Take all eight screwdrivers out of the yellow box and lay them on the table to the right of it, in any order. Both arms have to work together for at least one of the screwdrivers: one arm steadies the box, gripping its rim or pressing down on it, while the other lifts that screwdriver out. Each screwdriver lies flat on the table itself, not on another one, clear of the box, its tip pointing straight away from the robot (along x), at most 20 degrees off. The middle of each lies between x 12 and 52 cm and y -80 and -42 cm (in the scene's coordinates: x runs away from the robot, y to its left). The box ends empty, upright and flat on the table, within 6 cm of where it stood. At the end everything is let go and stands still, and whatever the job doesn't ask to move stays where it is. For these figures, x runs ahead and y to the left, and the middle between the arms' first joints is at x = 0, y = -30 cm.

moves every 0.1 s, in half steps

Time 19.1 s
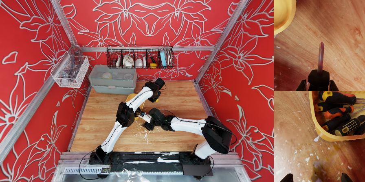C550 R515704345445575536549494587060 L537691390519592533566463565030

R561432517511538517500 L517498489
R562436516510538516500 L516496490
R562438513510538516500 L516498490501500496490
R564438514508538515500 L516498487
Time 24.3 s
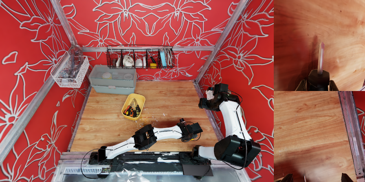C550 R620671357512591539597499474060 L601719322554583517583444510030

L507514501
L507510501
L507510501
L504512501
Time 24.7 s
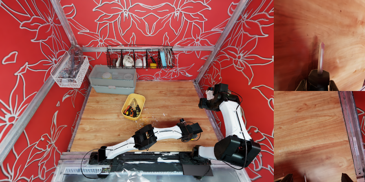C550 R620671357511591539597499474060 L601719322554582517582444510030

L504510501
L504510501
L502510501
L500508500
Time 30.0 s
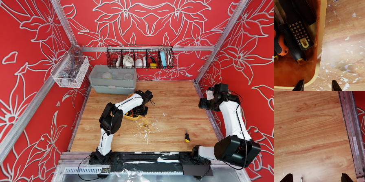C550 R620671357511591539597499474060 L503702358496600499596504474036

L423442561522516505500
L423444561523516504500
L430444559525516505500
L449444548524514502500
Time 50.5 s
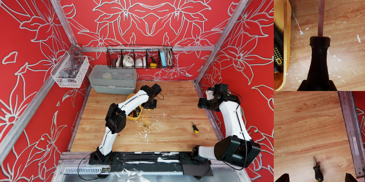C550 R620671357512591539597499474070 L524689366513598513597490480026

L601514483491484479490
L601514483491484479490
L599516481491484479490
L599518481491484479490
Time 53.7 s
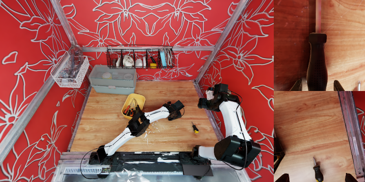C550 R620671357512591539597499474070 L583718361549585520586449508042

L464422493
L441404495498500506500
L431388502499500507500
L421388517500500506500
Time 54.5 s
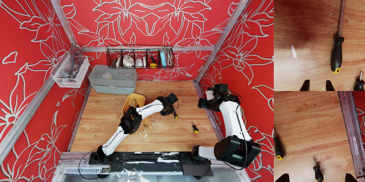C550 R620671357512591539597499474070 L563705364539591516590459512021

L398456522500504516500
L397454523500504516500
L399450524500504513500
L400448526500504513500
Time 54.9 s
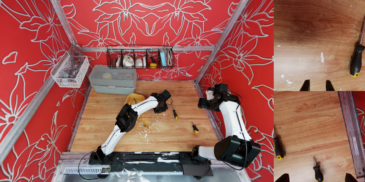C550 R620671357512591539597499474070 L549705368531594514593467514020

L397452523500504513500
L395454522500504516500
L397456520500506516500
L397456520500506516500
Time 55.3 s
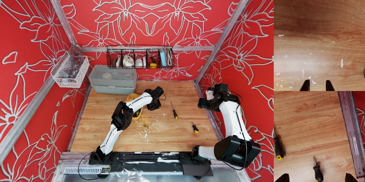C550 R620671357512591539597499474070 L535703373524596512595474515020

L395456519500504516500
L392458519500504516500
L391458521500504518500
L391458521502504520500
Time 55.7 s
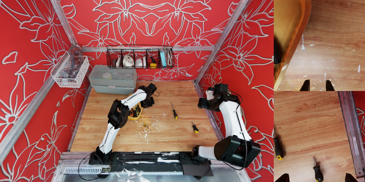C550 R620671357512591539597499474070 L523703377519598509597480516020

L391460521502504520500
L419458510503504515500
L424462507503504513500
L431466505503506513500
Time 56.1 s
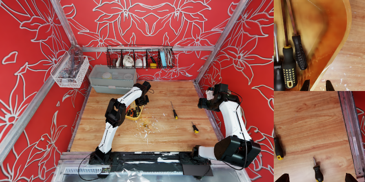C550 R620671357512591539597499474070 L511702381512599508598487516020

L430468506503504513500
L440466507504504511500
L448472503502502510500
L457476498504504508500
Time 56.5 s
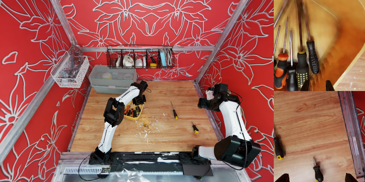C550 R620671357512591539597499474070 L505703382509599507598490515020

L461480496502504507500
L462480499502502507500
L466476506506502505500
L468476507506500505500
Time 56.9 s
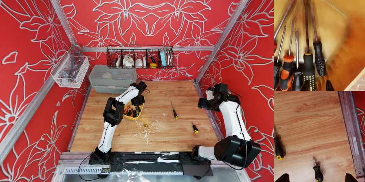C550 R620671357512591539597499474070 L502706382506600505599493515020

L468480504506500505500
L471476507506500505500
L472474505507502504500
L476468506507502504500
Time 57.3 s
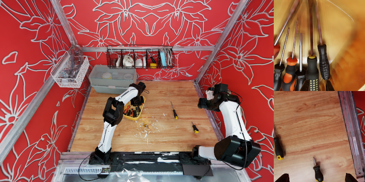C550 R620671357512591539597499474070 L500707382505600505599494515020

L479468503506502502500
L482464503506500502500
L482464503506500502500
L482464503506500502500
L483466501
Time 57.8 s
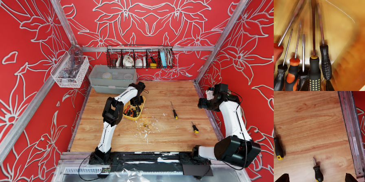C550 R620671357512591539597499474070 L499706383505600507599494514020

L487472500
L494486498
hold
hold
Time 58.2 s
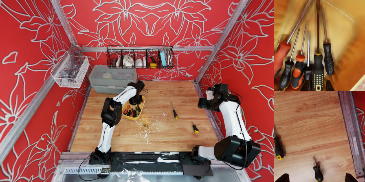C550 R620671357512591539597499474070 L497703383504600508599495514020

L503502503
L503502503
L505502504
L503502503
L503504503
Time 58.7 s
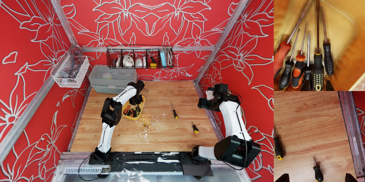C550 R620671357512591539597499474070 L497702383504600508599495514020

L502506501
L502506501
L502504501
L502504501
L503506500
L501506498
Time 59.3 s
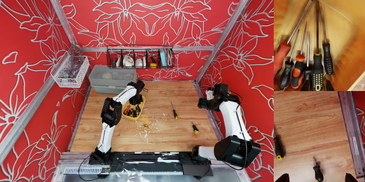C550 R620671357512591539597499474070 L498702383504600508599495514020

L501506498
L501506498
L501506498
L501536496
L498566493497502500500
L496590492
L498596493
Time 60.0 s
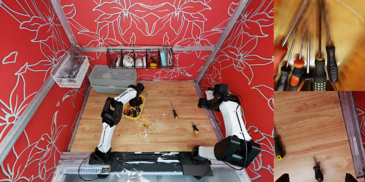C550 R620671357512591539597499474070 L497711382503600507599496514020

L504578501
L506558505
L505544504
L500544497
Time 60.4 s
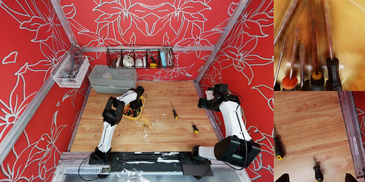C550 R620671357512591539597499474070 L498718383504600508599495514020

L498536493
L498530493
L496526492
L495526491
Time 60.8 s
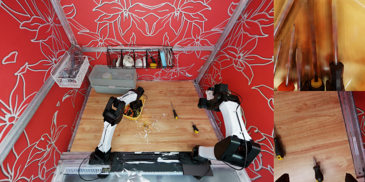C550 R620671357512591539597499474070 L498720383504600509599494514020

L495526491497500500480
L495526491497500500480
L495526491497502500481
L495526491497500500481
L495526491497500500481
L495498491
L495470491
L495442491
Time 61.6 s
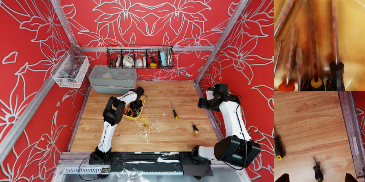C550 R620671357512591539597499474070 L498720383504600508599495514020

L496412492
L500376494
L498350493
L495376488
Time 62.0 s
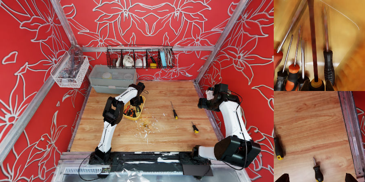C550 R620671357512591539597499474070 L499706385504600508599495514020

L491412482
L488454474
L490472478
L495474488
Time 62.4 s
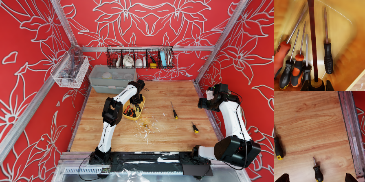C550 R620671357512591539597499474070 L498701383503600506599496514020

L498472490
L498474493
L500476497
L500484497
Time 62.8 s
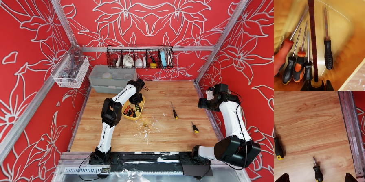C550 R620671357512591539597499474070 L497698383504600508599495514020

hold
L501508498
L501508498
L501508498
L501508498
L500508500
L498508499
L500508500
L500508500
L500506500
L500506500
L500506500
L500506500
L500504503
L502504501
hold
L526504485500502497490
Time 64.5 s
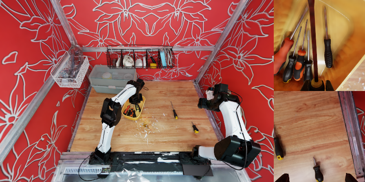C550 R620671357512591539597499474070 L497697382504600508599495514020

L550504469500502494490
L560502459501502493490
L574494452502502488490
L575486454504498485490
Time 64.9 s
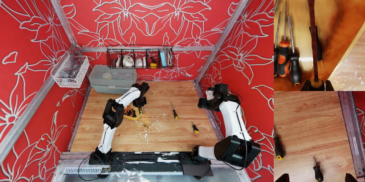C550 R620671357512591539597499474070 L507701375506600505599494509020

L573478460506496484490
L574470458507496482490
L577462458508496481490
L577462458508494481490
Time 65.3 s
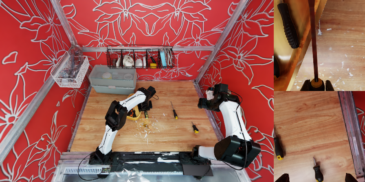C550 R620671357512591539597499474070 L518703367510599505599490507020

L579462456508494481490
L579464456507494480490
L576466456505494481490
L576464456505496481490
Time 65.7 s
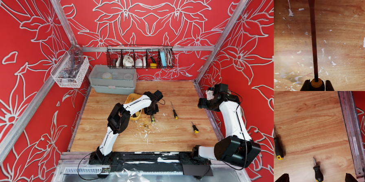C550 R620671357512591539597499474070 L530702359515599505599484506020

L577466458505496481490
L579466459507496480490
L583468460507494480490
L586468460505494478490
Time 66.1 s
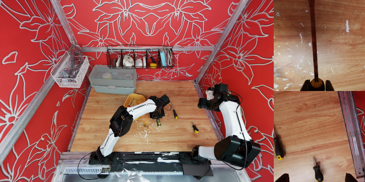C550 R620671357512591539597499474070 L541702350521598506598479504020

L586470463504494480490
L588472464504496480490
L591480464503496481490
L586488463501496483490
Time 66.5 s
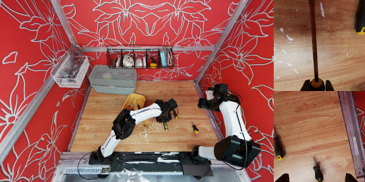C550 R620671357512591539597499474070 L553699343528596507596472502020

L587492461501496483490
L589488460501496483490
L589484462503496481490
L590484461503496481490
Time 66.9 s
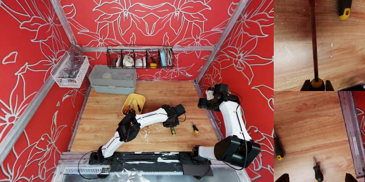C550 R620671357512591539597499474070 L564700334533594506594467500020

L589486460503496481490
L589488462501496483490
L589496465501496483490
L589504468503496484490
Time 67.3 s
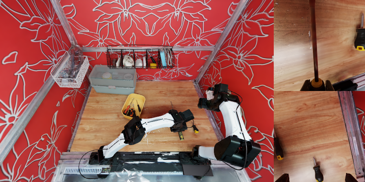C550 R620671357512591539597499474070 L577701326539592505592461499020

L583510470503496484490
L579526478503496484490
L577536486504496483490
L576540493505496481490
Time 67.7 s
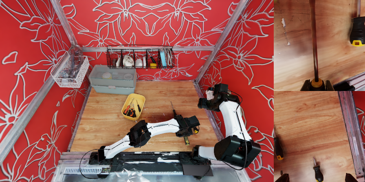C550 R620671357512591539597499474070 L587709321542591504591458498020

L571546502504494483490
L566548508504494483490
L552534512506494484490
L539520512504494485490
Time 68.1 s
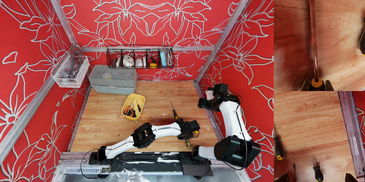C550 R620671357512591539597499474070 L593719320544590504590456498020

L529504512506496487490
L524504509505496488490
L516512509504496493490
L512514507504496495490
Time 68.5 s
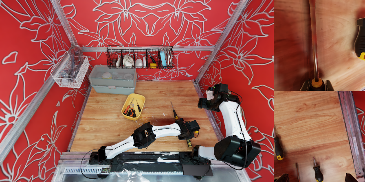C550 R620671357512591539597499474070 L595720321548588505588452498020

L510510506503496497517
L508510506503496497517
L508510506503496497515
L496518505502496504500
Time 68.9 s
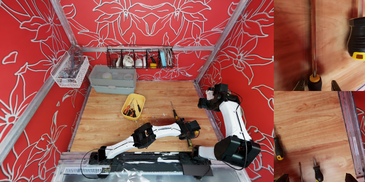C550 R620671357512591539597499474070 L597719321551586505586450497035

L496518505502496504500
L495518506502496504500
L485482506502496504500
L476446503
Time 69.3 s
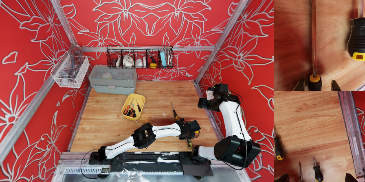C550 R620671357512591539597499474070 L597719321551586506586450498035

L451414509500496506500
L426386516499496507500
L416378529499494504500
L423374548500494497500
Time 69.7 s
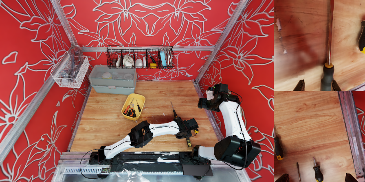C550 R620671357512591539597499474070 L587715321543590506590457500035

L431390554501494496500
L431418554500496497486
L429436550500498500486
L430442546498500499492
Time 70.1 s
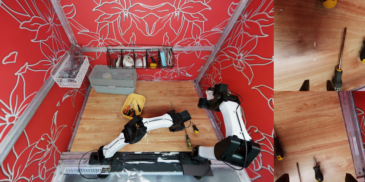C550 R620671357512591539597499474070 L574708332538592508592461507022

L435436547498502496500
L436432548500502494500
L437430547500502494500
L436434545500502494500
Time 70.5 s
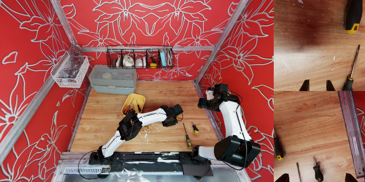C550 R620671357512591539597499474070 L562707341534594509593465511022

L436438545500502494500
L434442544498502496500
L434440544498502496500
L434442544498502496500
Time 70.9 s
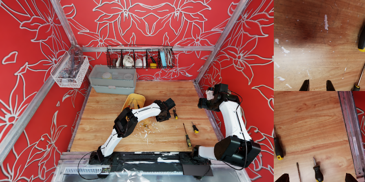C550 R620671357512591539597499474070 L551706350530595508594469515022

L433442543500502497500
L433442543500502497500
L433444543500502497500
L434444541500504497500
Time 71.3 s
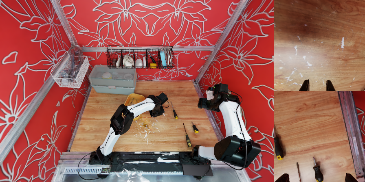C550 R620671357512591539597499474070 L540705359526596508594473519022

L431446541500502497500
L431446541500502497500
L432444540500502497500
L433442543501502496500
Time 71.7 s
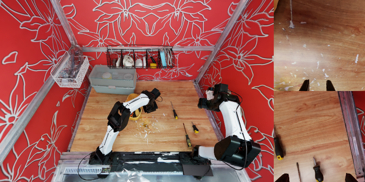C550 R620671357512591539597499474070 L528705367521598506595478523022

L436440545501502496500
L439436548504504495500
L442438550504504495500
L442448548503504497500
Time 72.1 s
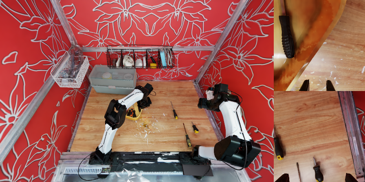C550 R620671357512591539597499474070 L516702376519598507595480526022

L446458543501502498500
L460468529
L472486521
L480498515498506499500
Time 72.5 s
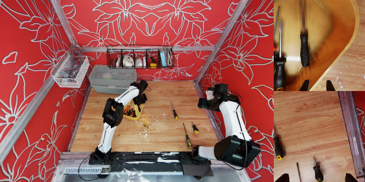C550 R620671357512591539597499474070 L509700381517598507594481527022

L483500514
L484498516500504497500
L487494515
L490494515
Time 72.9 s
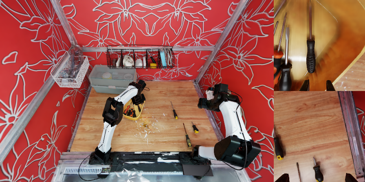C550 R620671357512591539597499474070 L506703383516599506595483527022

L491494514501502496500
L494492513
L494492513
L497490513
